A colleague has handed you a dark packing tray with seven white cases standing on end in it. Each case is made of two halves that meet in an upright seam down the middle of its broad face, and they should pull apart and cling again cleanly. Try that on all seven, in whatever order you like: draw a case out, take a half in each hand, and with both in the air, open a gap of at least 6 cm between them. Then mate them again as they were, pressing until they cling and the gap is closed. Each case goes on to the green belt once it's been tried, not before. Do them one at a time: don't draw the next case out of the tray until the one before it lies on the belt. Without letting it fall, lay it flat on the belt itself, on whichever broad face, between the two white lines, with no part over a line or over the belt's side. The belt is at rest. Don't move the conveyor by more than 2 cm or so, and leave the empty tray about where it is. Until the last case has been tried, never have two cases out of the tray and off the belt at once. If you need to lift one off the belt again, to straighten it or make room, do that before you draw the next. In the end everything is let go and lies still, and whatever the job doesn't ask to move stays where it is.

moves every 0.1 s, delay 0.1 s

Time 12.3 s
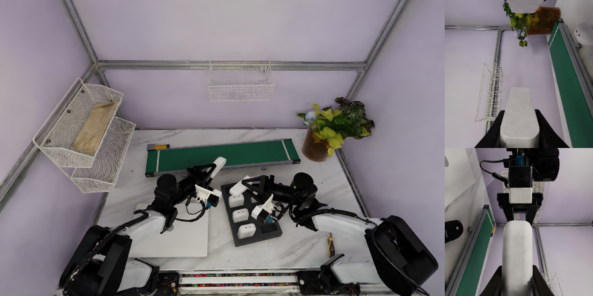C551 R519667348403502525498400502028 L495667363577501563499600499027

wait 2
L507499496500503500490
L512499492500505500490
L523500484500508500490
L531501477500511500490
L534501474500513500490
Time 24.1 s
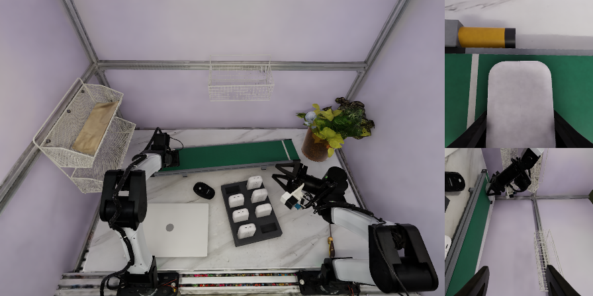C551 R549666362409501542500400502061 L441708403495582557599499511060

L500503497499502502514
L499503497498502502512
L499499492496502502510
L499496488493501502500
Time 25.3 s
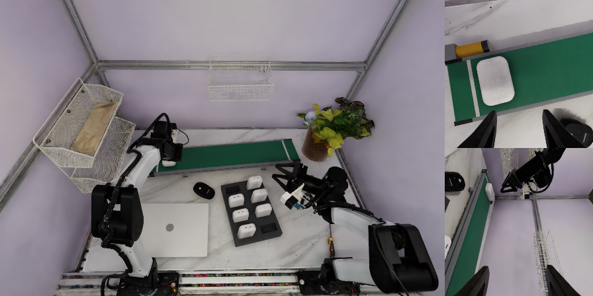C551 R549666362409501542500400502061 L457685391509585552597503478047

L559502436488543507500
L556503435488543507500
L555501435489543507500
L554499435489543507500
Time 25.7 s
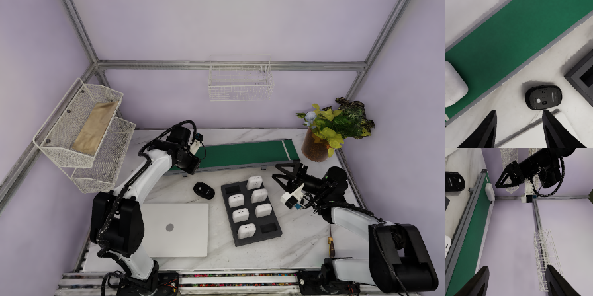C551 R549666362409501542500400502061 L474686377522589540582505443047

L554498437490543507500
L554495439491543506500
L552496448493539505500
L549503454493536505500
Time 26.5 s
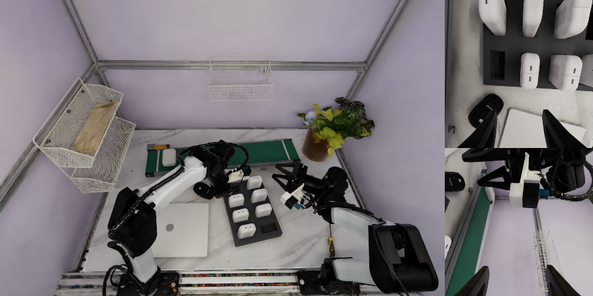C551 R549666362409501542500400502061 L507690352530595511524503403047

L502513490496504501500
L500510490496503501500
L500506490496503501500
L500504489496503501500
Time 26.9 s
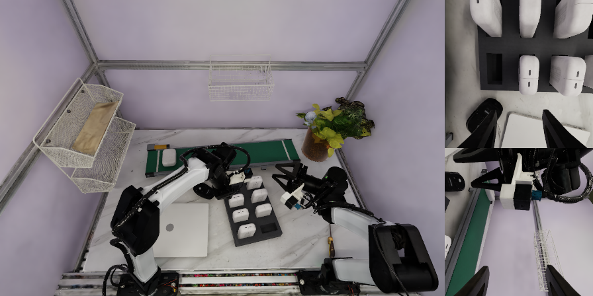C551 R549666362409501542500400502061 L507692352530595511523504403047

L500504489496503501500
L500504489496503501500
L499504490496502501500
L498504491496501502500
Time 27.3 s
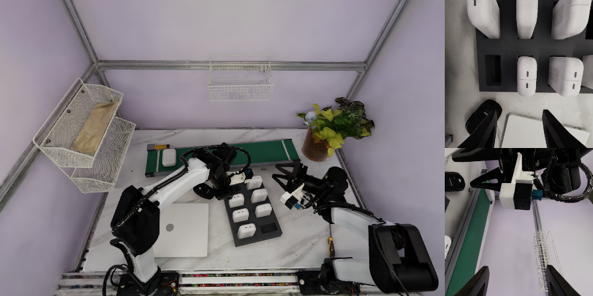C551 R549666362409501542500400502061 L508692351531595509521502402047

L497504494497501502500
L498502496
L499501499
hold
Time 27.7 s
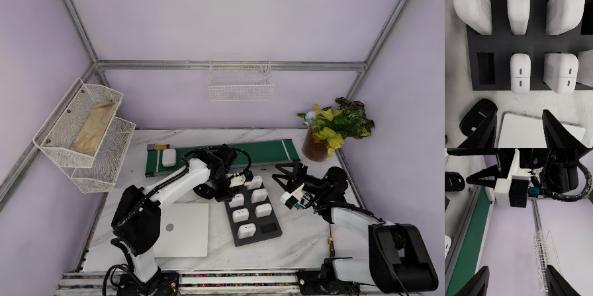C551 R549666362409501542500400502061 L507693350529595506520500402047

hold
hold
L506506505502500498500
L512512509504500497500
L517528510504500497500
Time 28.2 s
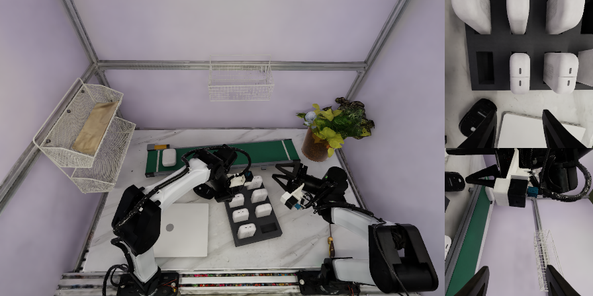C551 R549666362409501542500400502061 L508694350529595506520500402047

L520538510504499497500
L518539509503499498500
L515533509503498499500
L511520509503497498500
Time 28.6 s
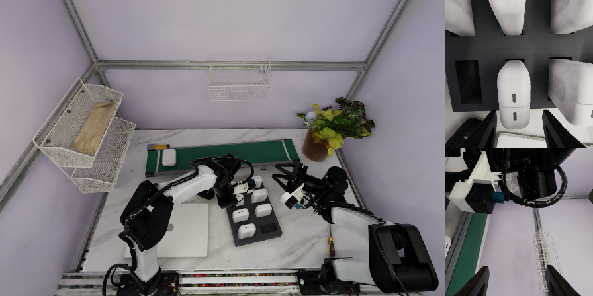C551 R549666362409501542500400502061 L512708349529596504517499402047

L507512508503497499500
L504505507503497499500
L502502506502497499500
L501501505502497500500
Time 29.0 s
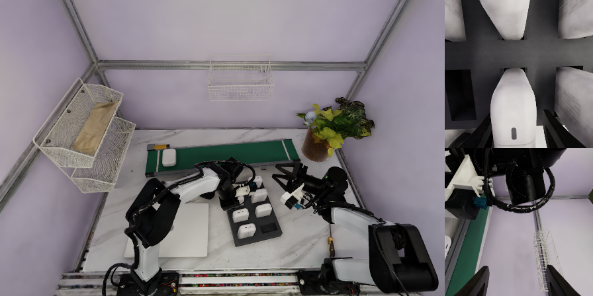C551 R549666362409501542500400502061 L513711350530595504518499402047

L500501505502497500500
L500501505502497500500
L500501505502497500500
L500500504501498500465
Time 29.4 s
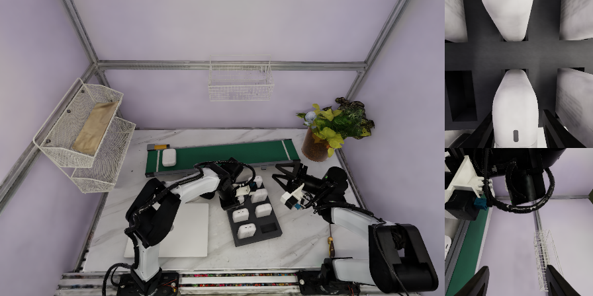C551 R549666362409501542500400502061 L513711350530595505519500402047

L500500503501498500465
L500500502501499500481
L499500501500499500485
L498492499499500502485
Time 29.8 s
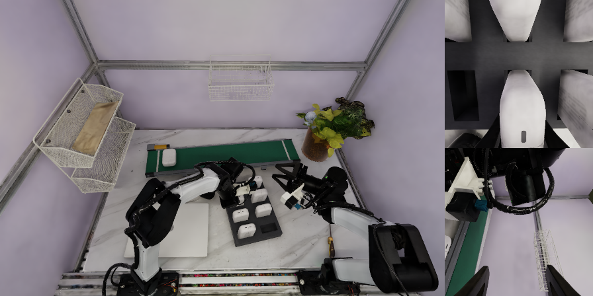C551 R549666362409501542500400502061 L514711351530595506520500402027

L496484497497500503485
L496469497497500503490
L496457497498500502490
L501439503506502498490
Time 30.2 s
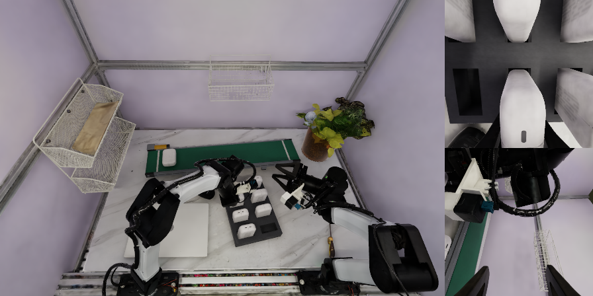C551 R549666362409501542500400502061 L513706351527596505521499402027

L504424509514504495490
L506416510530511488490
L507413509544518483490
R497500499 L504427502551524482490
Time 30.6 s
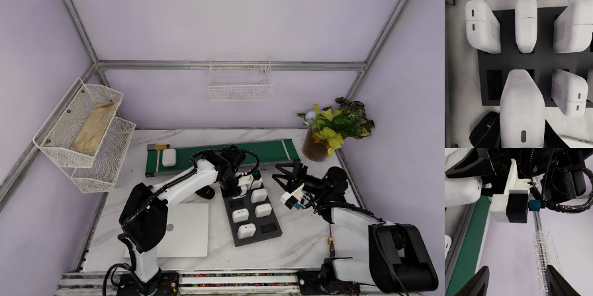C551 R549666362409501542500400502061 L514691353533593518517513402027

R494501498500499500500 L506438502555527482490
R487500494500496500500 L510447504557529481490
R479500489500494500500 L513447505559531479490
R472500484500492500500 L515441505563532477490
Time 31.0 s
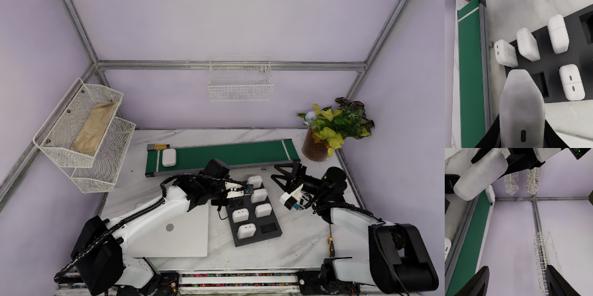C551 R546666360408501539500400502061 L511682348555570545495557418027

R468500482500491500500 L516434502565534475490
R471501484500492500500 L513432503565531475490
R475501487499493499500 L510430500565530476490
R484501492499496499500 L508433499558525479490
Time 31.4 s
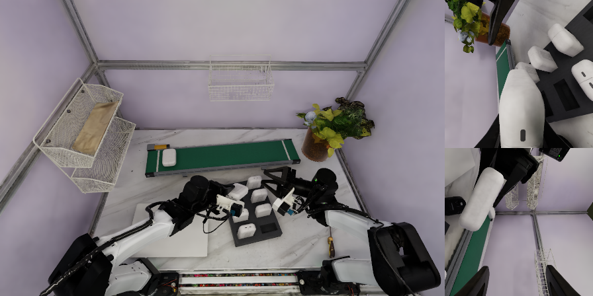C551 R537666354404501529499400502061 L511680348576540551488586450027

R488501495500497499500 L506437498552520482490
R494499499 L504451498539514487490
R496498501 L501466498528509491490
R497498502 L500471497520506494490
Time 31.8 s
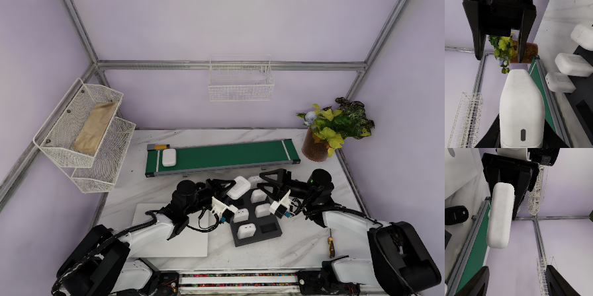C551 R534667352403502526499400503060 L512673350588511547495599487027

R497498502 L500475498514504495490
R497498502 L500476498511503496490
R497498502 L499479499509502496490
R498498502 L499481500509501497490
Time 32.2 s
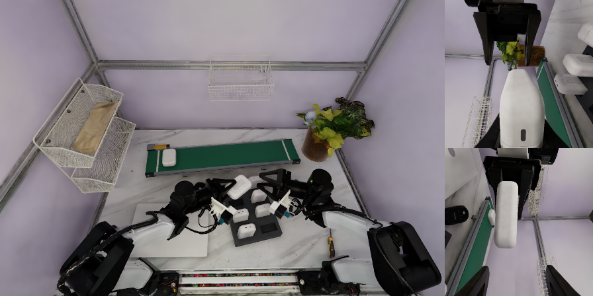C551 R534667352403502526499400503060 L513672349589507545496600492027

R499498502 L499481500508501497490
R499499502 L499483500507501497490
L499487499505501497490
L500489500504500498490
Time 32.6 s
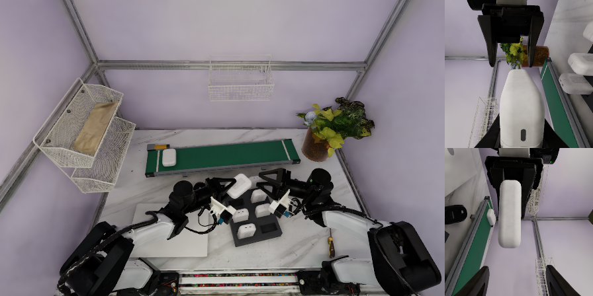C551 R534666352403502526499400501060 L512670349589504545497600497027

L500492499
L500495500
L500498500
hold
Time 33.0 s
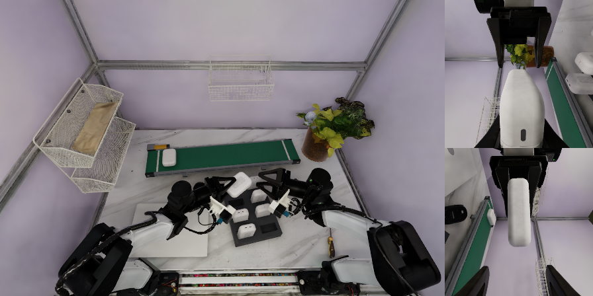C551 R534667353403502526498400502060 L512667349590501544499600500027

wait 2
R496500501500502500500
R492500503500504500500
R481500500500505500500
R475500497500505500500
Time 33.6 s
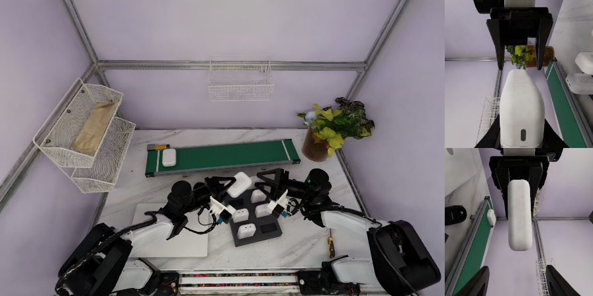C551 R531667352404502527498400502060 L512667349590501544499600500027

R472500494500504500500
R474500493500504500500
R481499495500503500492
R487499496500502500492
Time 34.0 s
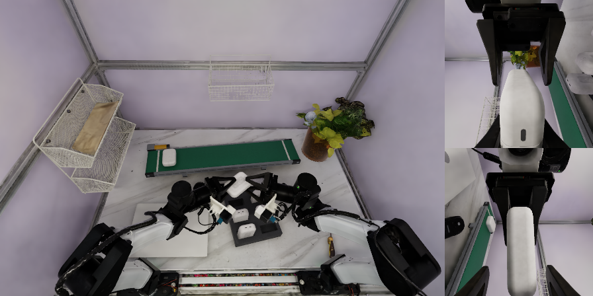C551 R521667348404502526498400502059 L512667349590501544499600500027

R494499500500502501489
R498499500500501501493
R500499501500501501462
R501497500501501501465
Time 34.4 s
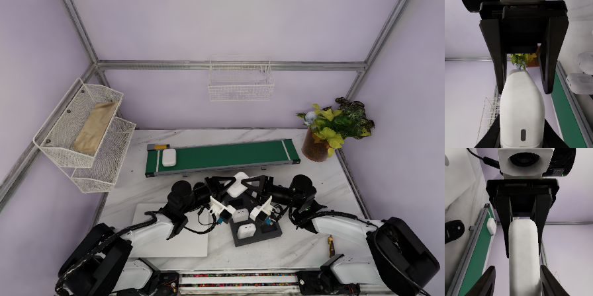C551 R519667347404502527498400502031 L512668349590502544498600499027

R501499500500501500482
R501500499500501500486 L500497500
R501500499500501500486 L495497505501498499490
R501500499500500500486 L491497510501496499490
L480497519501492499490
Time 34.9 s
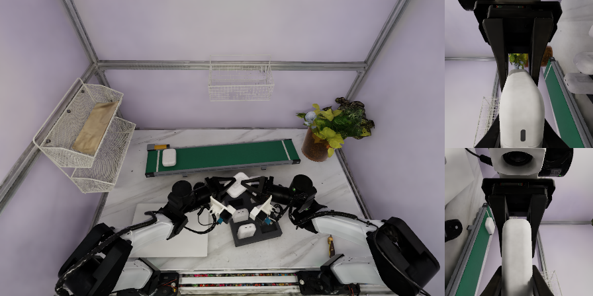C551 R519667347404502528498400502027 L512668349589502545498600499027

L469497529501488499490
L458497538501483499490
R502501499 L449498546501478499490
R502500500 L463500530500485500490
